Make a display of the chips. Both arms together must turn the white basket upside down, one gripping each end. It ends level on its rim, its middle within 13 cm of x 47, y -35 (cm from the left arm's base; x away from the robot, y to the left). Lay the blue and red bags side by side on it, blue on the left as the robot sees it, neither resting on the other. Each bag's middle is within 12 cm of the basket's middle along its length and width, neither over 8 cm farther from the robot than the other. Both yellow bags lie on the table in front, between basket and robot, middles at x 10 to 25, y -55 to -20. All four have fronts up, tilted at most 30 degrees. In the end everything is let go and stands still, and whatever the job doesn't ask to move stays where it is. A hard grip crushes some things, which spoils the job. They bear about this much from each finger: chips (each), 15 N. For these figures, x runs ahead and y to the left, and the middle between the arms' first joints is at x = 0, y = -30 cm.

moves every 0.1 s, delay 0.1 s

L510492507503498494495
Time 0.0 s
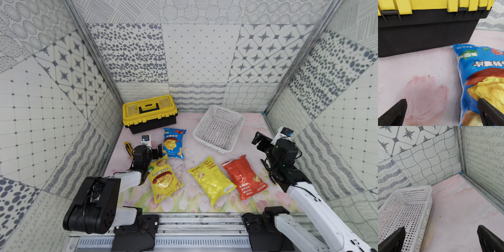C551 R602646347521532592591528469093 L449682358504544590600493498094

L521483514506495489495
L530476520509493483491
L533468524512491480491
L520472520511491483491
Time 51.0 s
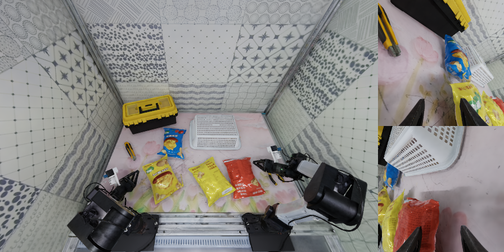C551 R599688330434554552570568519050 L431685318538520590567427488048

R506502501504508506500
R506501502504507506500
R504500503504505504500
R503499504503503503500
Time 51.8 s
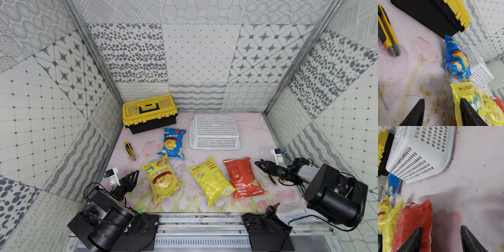C551 R601690330436549559568572514050 L431685318538520590567427488048

hold
hold
hold
hold
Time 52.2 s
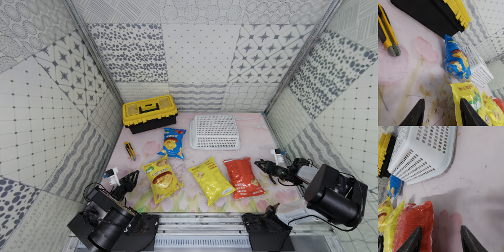C551 R601689330436548560567573514050 L431685318538520590567427488048

hold
hold
hold
R498502501494502505500
R497504503489504510500
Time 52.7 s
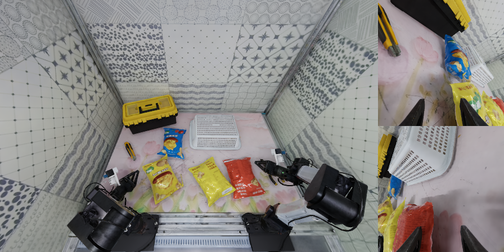C551 R601689330436547561567573514050 L431685318538520590567427488048

R494506505484505514500
R494507508481506516500
R491505510480505516500
R490505511480505516500
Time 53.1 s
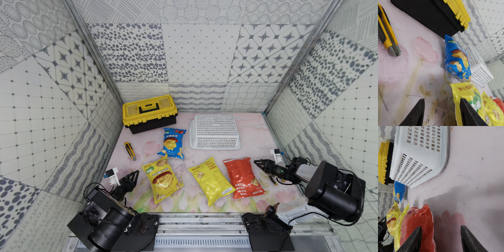C551 R600691332433547558557582499050 L431685318538520590567427488048

R485504512479504516500
R480504513479502516500
R477503515483498515495
R476502516487496513495
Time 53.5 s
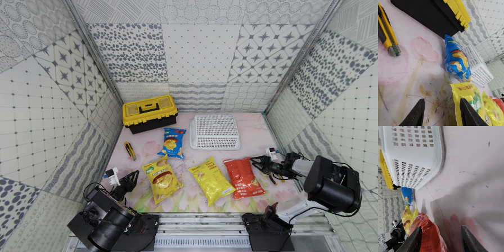C551 R595692335428546551545588484049 L431685318538520590567427488048

R484501511492497509495
R491500506495498506495
R498500504498500503495
R500500504498500502495
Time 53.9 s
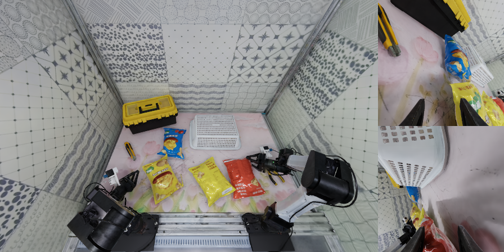C551 R590692337422543545538590478042 L431685318538520590567427488048

R500501503499499501495
R500501503499499500495
R500501502499499500495
R499501500500499500495
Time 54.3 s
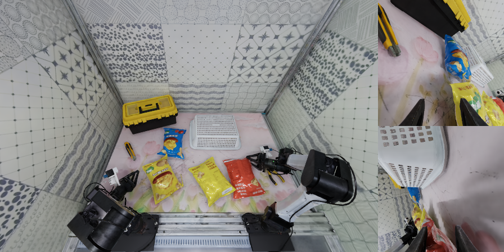C551 R590692338422543545536590477034 L431685318538520590567427488048

R499501500500499500495
R498501500500499500495
R499500500500499499495
R500500500501500499495
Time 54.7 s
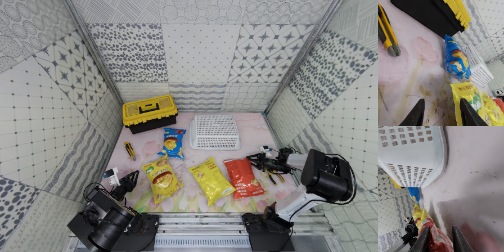C551 R590692338421543544536590477027 L431685318538520590567427488048

R500500500500500499495
R500501499500500499495
R501501499500500499495
R500501499500500499495
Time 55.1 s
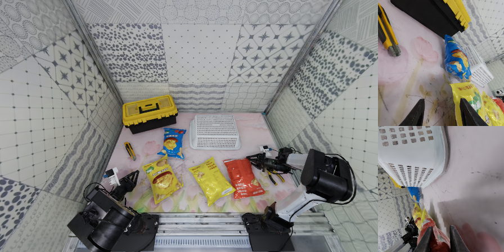C551 R590692338421543544536590477020 L431685318538520590567427488048

R500501499500500499495
R500501499500500499495
R500501499500500499495
R500501499500500499495
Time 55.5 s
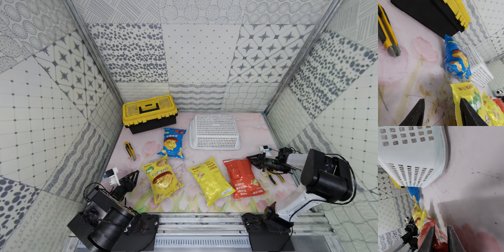C551 R590692338421543544536590477015 L431685318538520590567427488048

R500501499500500499495
R500501499500500500495
hold
hold
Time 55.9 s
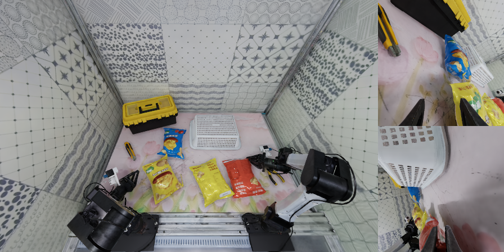C551 R590692338421543544536590478010 L431685318538520590567427488048

hold
hold
R501491500
R501482500501501499500
R501468500
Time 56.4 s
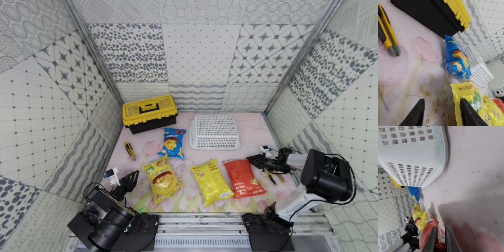C551 R589692338421543544537590477009 L431685318538520590567427488048

R501457502502502500500
R502450503501503502500
R502447504500504503500
R502445502499504504508
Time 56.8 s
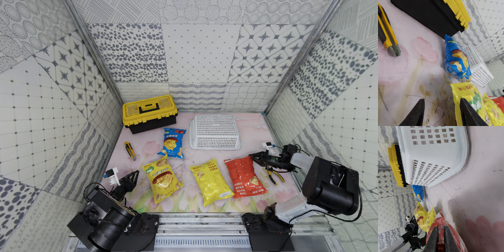C551 R590681338423543547540590482007 L431685318538520590567427488048

R500444500498504505500
R500459500497503505500
R499475499496503506500
R499488499495502506500
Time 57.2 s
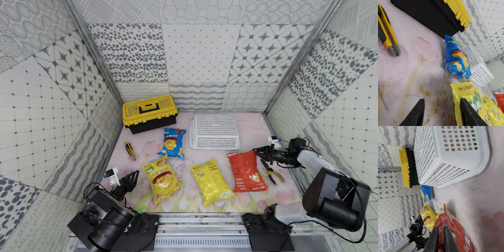C551 R590668339424543549540590484006 L431685318538520590567427488048

R500491500496502505500
R500490501498502505500
R501490503499502504500
R501490503500502503500
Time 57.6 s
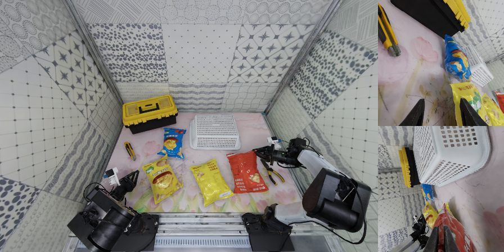C551 R589667338423543548538590479006 L431685318538520590567427488048

R501491503
R500493502
R500495501
R500496501
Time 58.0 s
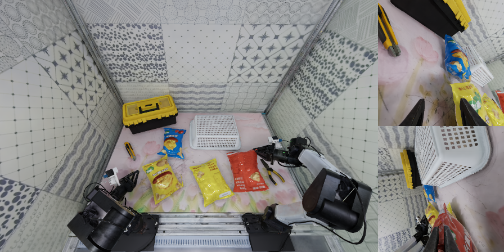C551 R590666338423542548536591478006 L431685318538520590567427488048

R500497501
hold
hold
hold
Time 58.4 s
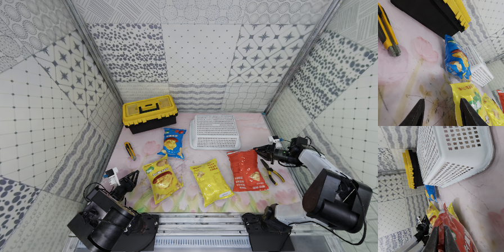C551 R590665339423541549535591479006 L431685318538520590567427488048

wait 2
R500516500499499500500
R500531500499498499500
R500531499498498500500
R499543497497497500500
R498547496498496499500
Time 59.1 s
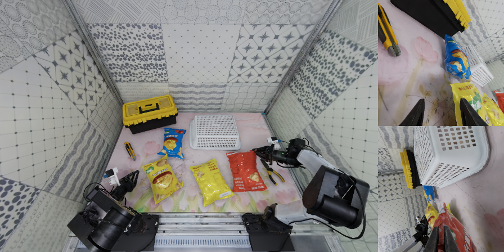C551 R590670339422541548535591478006 L431685318538520590567427488048

R498544496498497499500
R498547495498497498500
R499548496499497497500
R499548497500497497500
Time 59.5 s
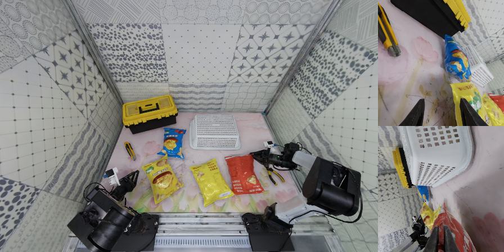C551 R590681339421541546535591477006 L431685318538520590567427488048

R499546496499497497500
R499532496500497497500
R499522496501498497500
R499516495500498497540
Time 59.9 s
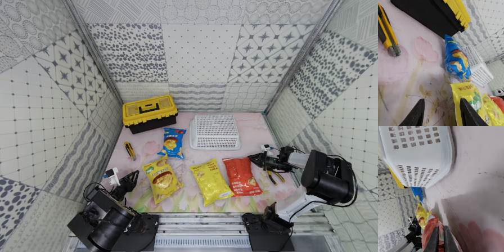C551 R590689339421542545535591477006 L431685318538520590567427488048

R498515494499498497540
R498514493498498498527
R498514493498498498506
R498513493498499498500
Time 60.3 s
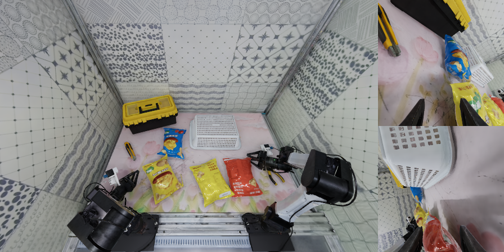C551 R590690339421542545536591479049 L431685318538520590567427488048

R498510495
R500506497
R501503500
R500502500
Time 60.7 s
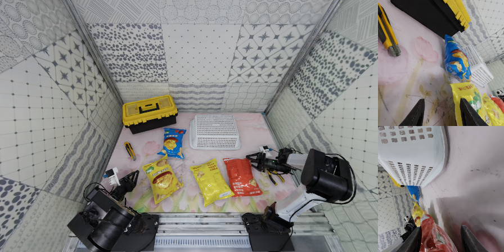C551 R590692338421543544537590478050 L431685318538520590567427488048

hold
R509500495501503497500
R517499490502505494500
R516498491502505494500
